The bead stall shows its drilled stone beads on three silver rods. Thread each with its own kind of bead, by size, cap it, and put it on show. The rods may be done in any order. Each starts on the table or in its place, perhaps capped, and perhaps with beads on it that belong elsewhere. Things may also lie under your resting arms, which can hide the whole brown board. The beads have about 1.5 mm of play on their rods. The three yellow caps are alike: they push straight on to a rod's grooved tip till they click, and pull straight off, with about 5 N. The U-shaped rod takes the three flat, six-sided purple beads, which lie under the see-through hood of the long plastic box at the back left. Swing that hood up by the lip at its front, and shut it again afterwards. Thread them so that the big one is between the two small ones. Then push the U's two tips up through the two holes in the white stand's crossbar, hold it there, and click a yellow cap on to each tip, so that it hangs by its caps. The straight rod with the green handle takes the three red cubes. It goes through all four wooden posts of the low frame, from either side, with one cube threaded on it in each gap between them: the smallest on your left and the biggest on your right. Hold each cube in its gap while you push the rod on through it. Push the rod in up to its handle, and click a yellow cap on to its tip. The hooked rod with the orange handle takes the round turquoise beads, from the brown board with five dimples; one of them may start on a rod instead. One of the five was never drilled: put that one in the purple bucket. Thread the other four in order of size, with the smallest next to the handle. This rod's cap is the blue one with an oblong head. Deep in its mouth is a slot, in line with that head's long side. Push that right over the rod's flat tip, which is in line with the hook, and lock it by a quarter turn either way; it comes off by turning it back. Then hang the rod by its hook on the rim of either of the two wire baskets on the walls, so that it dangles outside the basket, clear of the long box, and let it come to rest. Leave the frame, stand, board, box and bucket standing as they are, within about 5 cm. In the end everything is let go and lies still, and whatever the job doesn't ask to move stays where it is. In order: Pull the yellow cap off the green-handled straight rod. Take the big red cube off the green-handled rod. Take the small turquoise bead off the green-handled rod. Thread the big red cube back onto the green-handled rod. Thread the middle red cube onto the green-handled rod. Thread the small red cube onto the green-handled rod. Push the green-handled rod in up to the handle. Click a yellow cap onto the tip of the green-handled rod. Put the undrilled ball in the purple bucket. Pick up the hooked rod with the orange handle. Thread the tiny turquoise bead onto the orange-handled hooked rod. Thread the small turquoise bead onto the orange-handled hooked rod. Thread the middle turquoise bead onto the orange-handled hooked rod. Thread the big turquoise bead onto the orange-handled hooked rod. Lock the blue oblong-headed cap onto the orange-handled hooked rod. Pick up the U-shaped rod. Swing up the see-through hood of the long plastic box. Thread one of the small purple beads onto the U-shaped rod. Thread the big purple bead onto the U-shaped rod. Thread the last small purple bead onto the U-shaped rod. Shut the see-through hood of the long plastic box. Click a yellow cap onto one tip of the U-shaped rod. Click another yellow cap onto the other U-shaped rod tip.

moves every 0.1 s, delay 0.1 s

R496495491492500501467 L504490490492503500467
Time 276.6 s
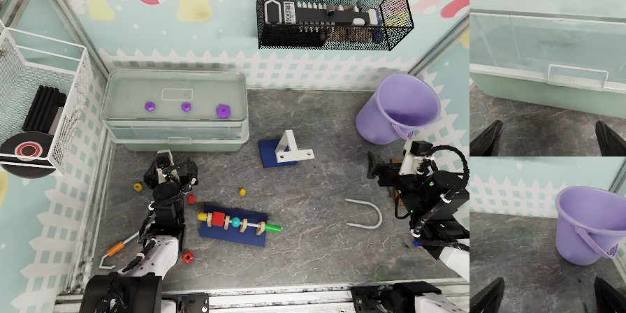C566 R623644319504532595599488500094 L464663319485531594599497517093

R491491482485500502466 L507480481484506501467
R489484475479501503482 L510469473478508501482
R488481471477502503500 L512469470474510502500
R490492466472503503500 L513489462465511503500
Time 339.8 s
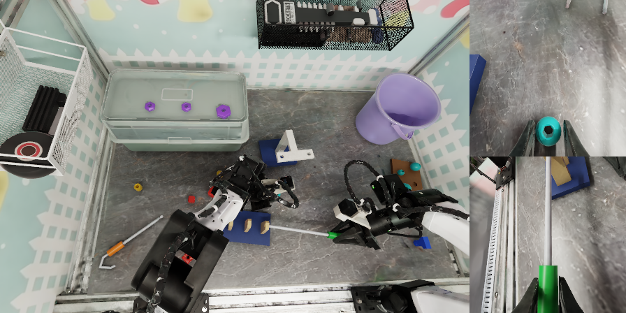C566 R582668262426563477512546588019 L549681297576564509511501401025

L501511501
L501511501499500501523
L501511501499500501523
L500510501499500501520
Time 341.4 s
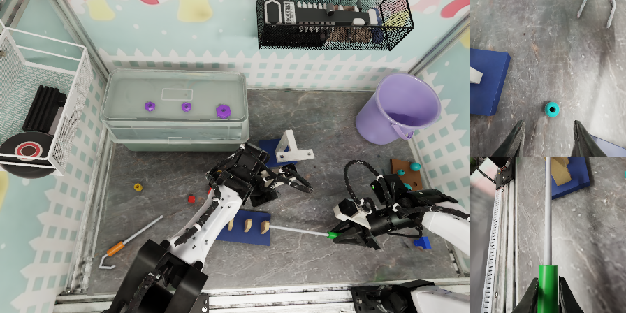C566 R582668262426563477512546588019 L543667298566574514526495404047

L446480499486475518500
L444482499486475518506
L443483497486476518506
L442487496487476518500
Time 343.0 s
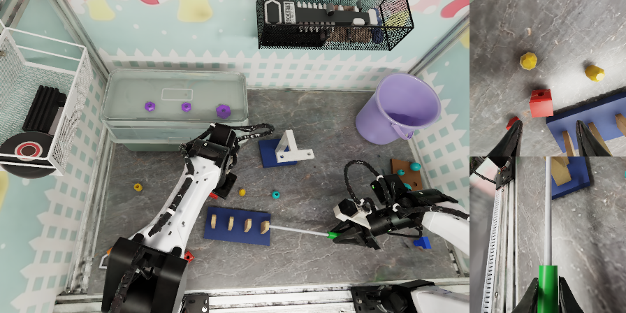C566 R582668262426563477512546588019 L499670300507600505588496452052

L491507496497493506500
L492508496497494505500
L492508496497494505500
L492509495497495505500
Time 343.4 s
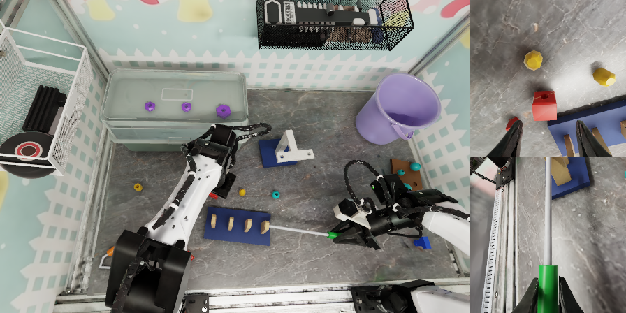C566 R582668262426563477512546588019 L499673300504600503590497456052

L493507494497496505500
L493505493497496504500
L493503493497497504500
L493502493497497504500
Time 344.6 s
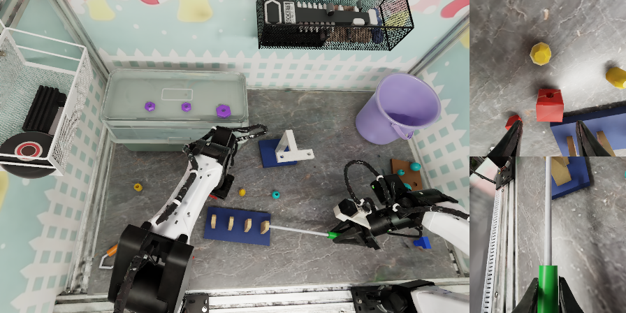C566 R582668262426563477512546588019 L496675299500600501592500461052

hold
hold
L501499502
L501499502
L501499502
L501499502
L501499502
L501499502
L501499502
L501499502
L501499502
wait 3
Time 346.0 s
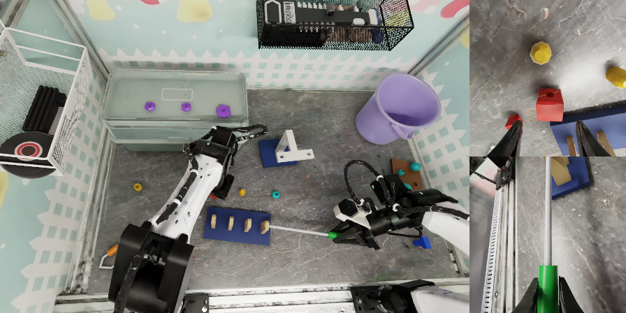C566 R582668262426563477512546588019 L496675299499600500592501461052

hold
L501508500
L501515501
L501520501
L500522499
L500517498
L500514498
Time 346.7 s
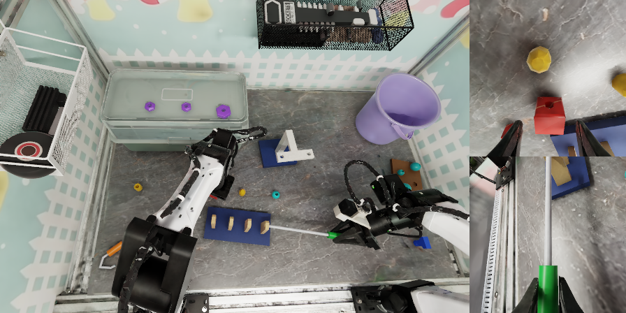C566 R582668262426563477512546588019 L497679300499600500592501461052

L500512499
L500514498
L499515497
L499515496
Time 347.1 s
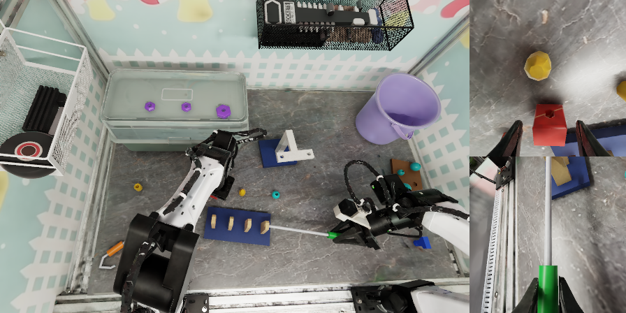C566 R582668262426563477512546588019 L497682300500600501592501461052

L499514496
L500510497
L500508497
L499506497
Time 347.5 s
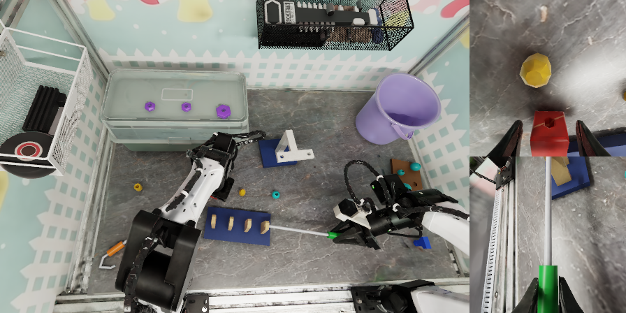C566 R582668262426563477512546588019 L497684300500600501592501461052

L499505496
L498506495
L498506495
L499504496
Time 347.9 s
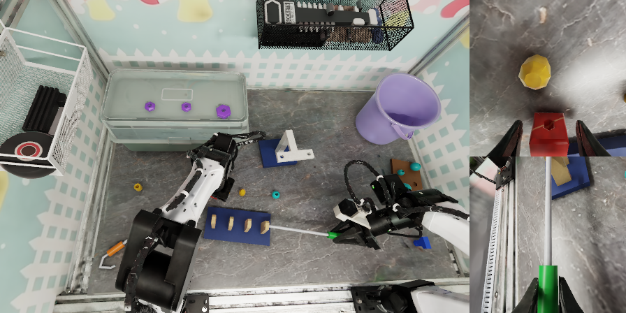C566 R582668262426563477512546588019 L497685300500600501592501461052

L499502498
hold
hold
hold
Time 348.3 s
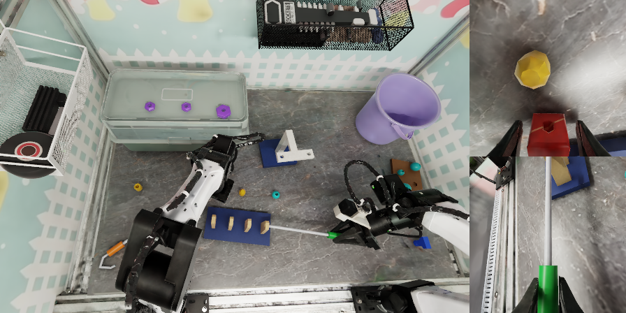C566 R582668262426563477512546588019 L497686299499600500592501461052

hold
hold
L500499500500500500460
L500499500500500500460
L500499500500500500467
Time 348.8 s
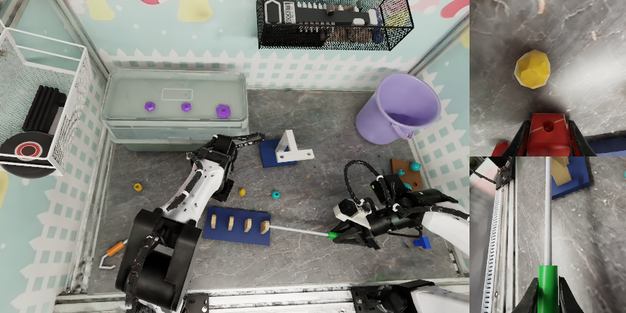C566 R582668262426563477512546588019 L497686299499600500592501461034

L500499500500500500469
L500499500500500500469
L500499500500500500469
L500485500
L500470499
L501462498500507500490
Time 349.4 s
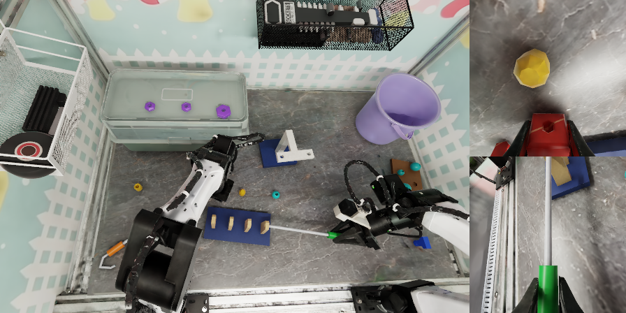C566 R582668262426563477512546588019 L497685299499600499592500461032

L504458499502514499490
L508459493502521499490
L512461488501525499490
L517462483501528500490
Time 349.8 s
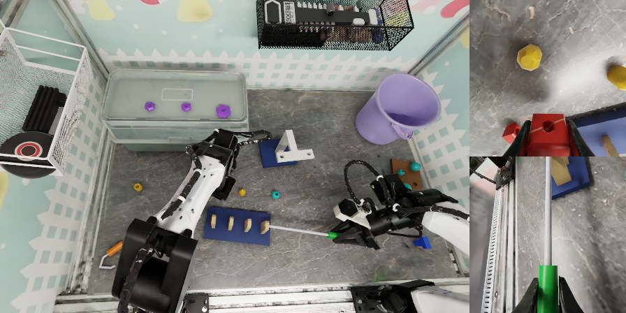C566 R582668262426563477512546588019 L498677298499600499587500451032

L520461480501529500490
L523460477502529499490
L525459475502529499490
L526461474502528499490
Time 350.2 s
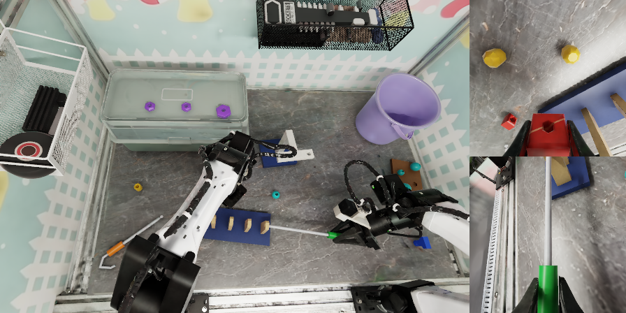C566 R582668262426563477512546588019 L506669292499600499571500429032

L526462473502527499490
L517470481501520499490
L516472480501520499490
L519471478501521499490
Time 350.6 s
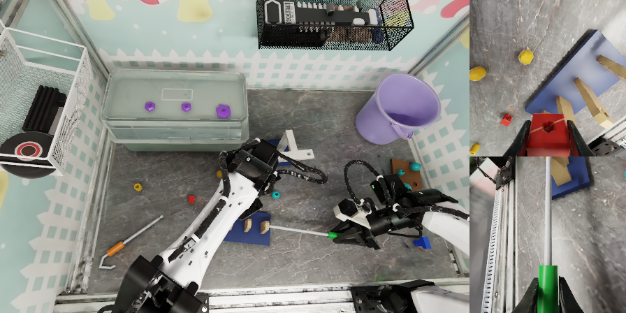C566 R582668262426563477512546588019 L515662285499600499551500414032

L524471475502525499490
L526470474502527498490
L516475482502519498490
L511479485502519498490
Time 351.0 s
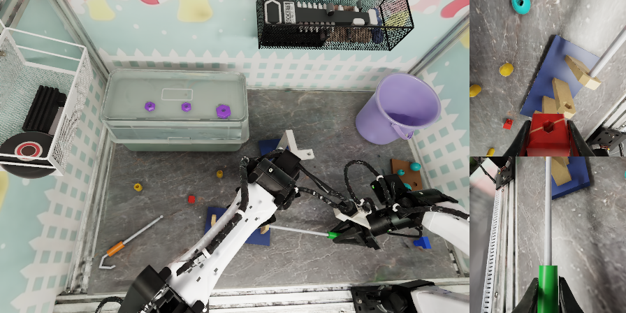C566 R582668262426563477512546588019 L523657277498600499529499404032

L510482486502519498490
L510483488502517498490
L512485489503520498490
L510487492503521497490
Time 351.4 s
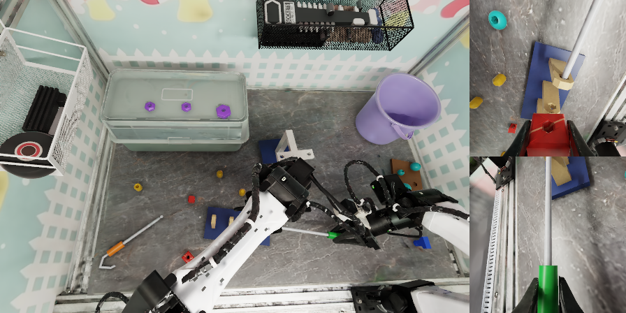C566 R582668262426563477512546588019 L527656273497600498513499401032

L507489495503518497490
L504492498502514497490
L502495500502510497490
L502498500502509497490
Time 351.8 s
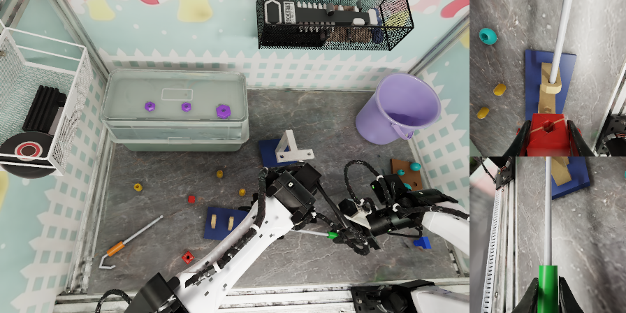C566 R582668262426563477512546588019 L529656271497600499499499400032

L502501500502508497490
L503502500502507497490
L503499500503506497490
L504496501503505497490
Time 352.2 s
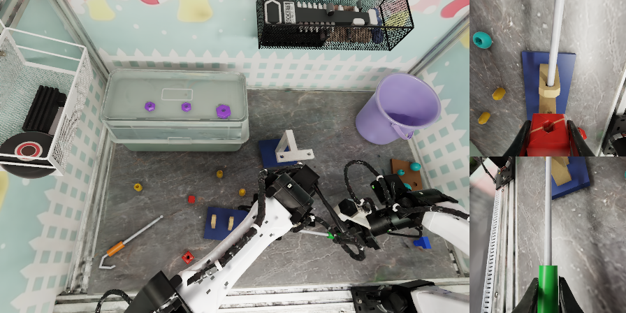C566 R582668262426563477512546588019 L528658271497600498494498400032

L503494501503504497490
L502493501502503497490
L502493501502503497490
L501493500502502498490
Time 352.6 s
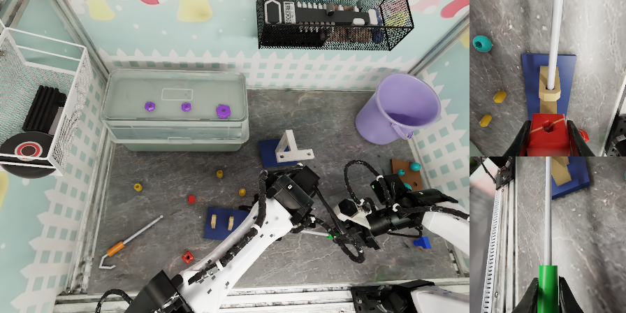C566 R582668262426563477512546588019 L529659271498600499491499400032

L501493500502502498490
L501494500
L501496500
hold
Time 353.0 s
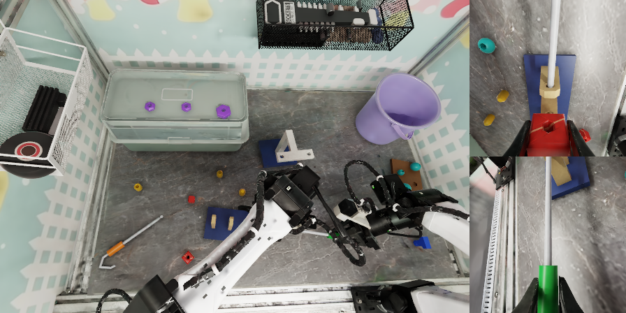C566 R582668262426563477512546588019 L529657271499600501490501401032

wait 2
R502499502500498500490
R504499504499497500490
R505499505499496500490
R504499503
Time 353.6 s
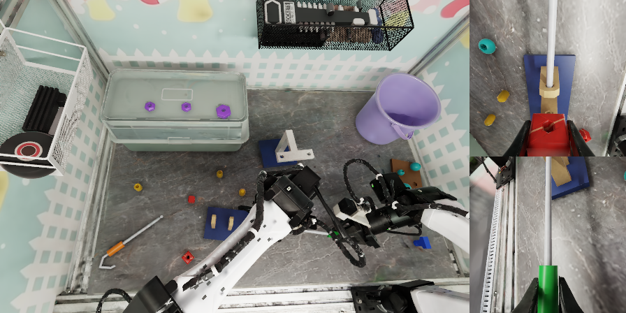C566 R582668263426563476510546588018 L529657271499600501489501401032

R504499501
R503499499
R502499499
R502499499
